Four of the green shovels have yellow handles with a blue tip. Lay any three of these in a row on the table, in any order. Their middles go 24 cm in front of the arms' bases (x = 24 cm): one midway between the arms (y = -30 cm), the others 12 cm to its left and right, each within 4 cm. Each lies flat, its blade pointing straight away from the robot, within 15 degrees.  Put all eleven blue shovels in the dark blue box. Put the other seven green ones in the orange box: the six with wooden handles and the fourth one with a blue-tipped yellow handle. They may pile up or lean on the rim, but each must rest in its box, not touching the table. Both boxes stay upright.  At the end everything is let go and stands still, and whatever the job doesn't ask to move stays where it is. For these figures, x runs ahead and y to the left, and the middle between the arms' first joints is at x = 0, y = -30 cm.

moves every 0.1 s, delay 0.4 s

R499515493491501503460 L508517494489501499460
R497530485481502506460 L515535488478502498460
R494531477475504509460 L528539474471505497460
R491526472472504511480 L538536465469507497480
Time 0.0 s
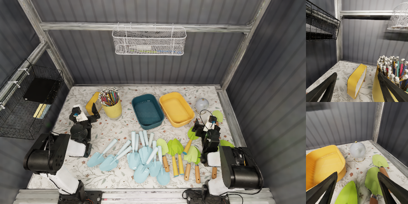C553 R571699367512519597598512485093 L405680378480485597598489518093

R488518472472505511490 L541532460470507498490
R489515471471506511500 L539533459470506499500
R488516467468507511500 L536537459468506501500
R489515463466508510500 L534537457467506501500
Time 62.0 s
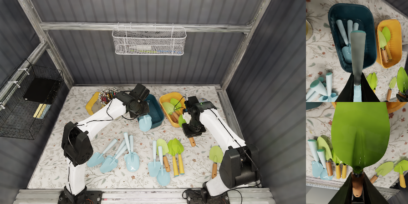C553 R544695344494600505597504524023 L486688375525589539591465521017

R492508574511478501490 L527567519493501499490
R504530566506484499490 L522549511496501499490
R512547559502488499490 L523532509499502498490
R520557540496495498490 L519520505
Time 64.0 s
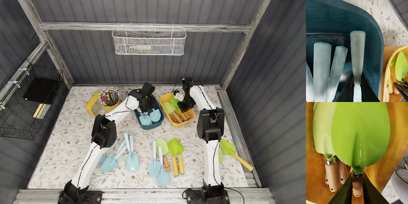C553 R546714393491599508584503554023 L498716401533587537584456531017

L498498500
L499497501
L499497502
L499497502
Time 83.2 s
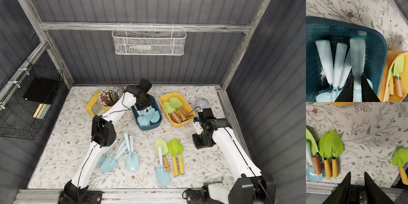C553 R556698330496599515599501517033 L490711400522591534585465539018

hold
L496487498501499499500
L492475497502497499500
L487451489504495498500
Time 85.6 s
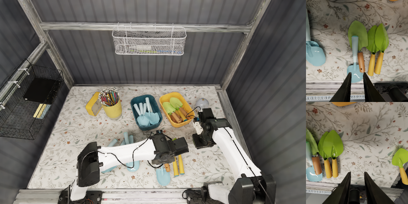C553 R556698330496599515599501517033 L512701312506597524599491512028

L489518502501499510500
L490518502501500510500
L490517502501500510500
L491515502501500508500
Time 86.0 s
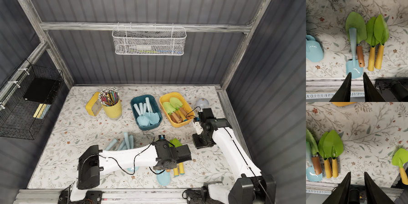C553 R556698330496599515599501517033 L513701307505597524599492510028

L494508501501500505500
L497501501
L498500500
hold
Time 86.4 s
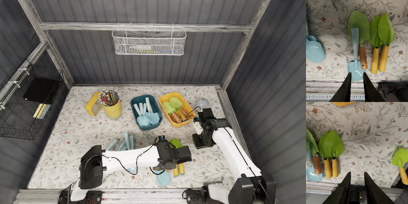C553 R556698330496599515599501517033 L512704308501597525599496510028

hold
hold
hold
L506509504500500497500
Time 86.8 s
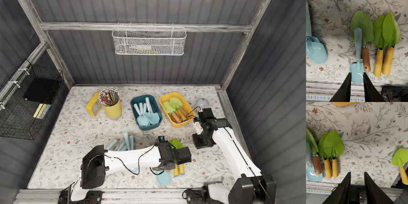C553 R556698330496599515599501517033 L510706308497597526599500510028

L512518508501499495500
L511531511501499496500
L510539513501499497500
L505536513
L502529514500499498500
L502519513
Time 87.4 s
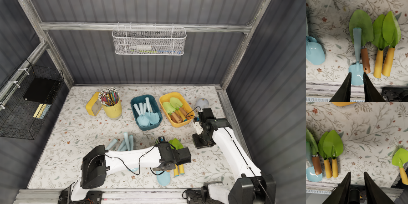C553 R556698330496599515599501517033 L511708308498597526599499510028

L503514510500500498500
L501512507
L499511505499500500500
L498508505
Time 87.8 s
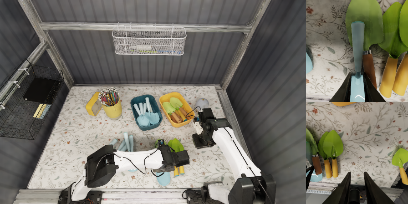C553 R556698330496599515599501517033 L511719310497597526599500512028

L499505505
L499504505
L500503504
L500503504
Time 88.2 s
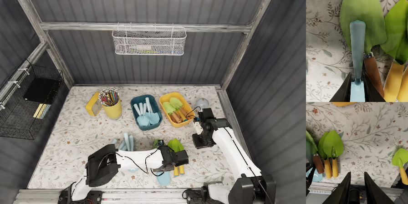C553 R556698330496599515599501517033 L510723311497597526599500513028

L500502503
L500502501
L500502499
hold
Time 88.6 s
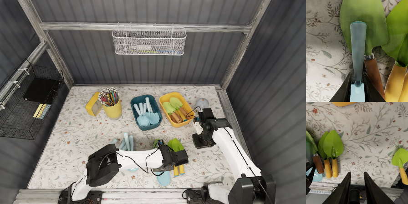C553 R556698330496599515599501517033 L510723312496597526599500513028

hold
hold
hold
hold
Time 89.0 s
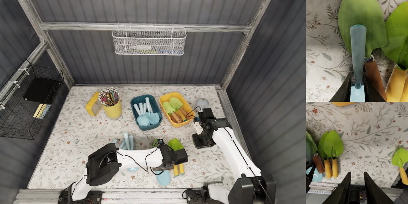C553 R556698330496599515599501517033 L510723313497597526599500513028

hold
hold
L500500500500500500472
L500500500501500500472
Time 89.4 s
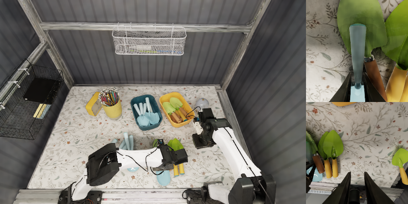C553 R556698330496599515599501517033 L510724312497597525599500512028

L500500500501500500486
L500500500500500500485
L500500500500500500486
hold
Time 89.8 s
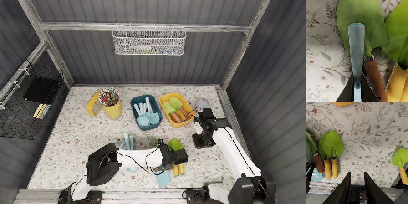C553 R556698330496599515599501517033 L510724312497597525599500512015

hold
L495495499500500502490
L490491497500500503490
L484481496499500504490
L477470494499500505490
L473456493499500504490
L475442494500500500490
L484443497502500496490
L491452500502500494490
L496469501502500496490
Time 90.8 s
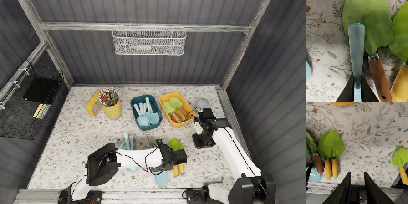C553 R556698330496599515599501517033 L507722311493597524599505512016

L498480501
L499484502
L500484502
L500484502501500497490
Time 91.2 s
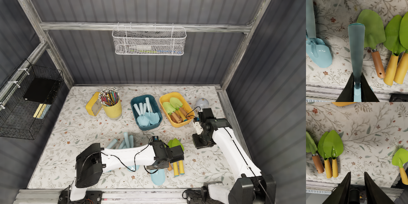C553 R556698330496599515599501517033 L503710310495597524599502513016

L500484502502500497490
L501484502502500497490
L502486503502500497490
L502490503
L501496502
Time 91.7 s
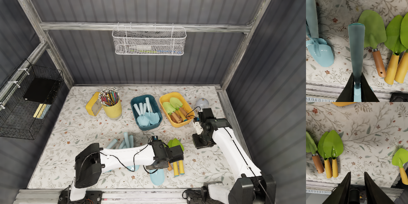C553 R556698330496599515599501517033 L502709310494597524599503512016

hold
hold
hold
L501498513498499497490
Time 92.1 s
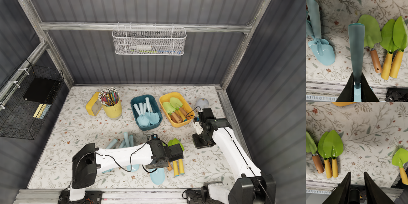C553 R556698330496599515599501517033 L502706310497597525599500512016

L502496524497498494490
R488502498501502500500 L500491547495493489490
R477504495502504500500 L500487561494490485490
R454507488502501501500 L501484570495488482490
R439509484503499502500 L502485571495489481490
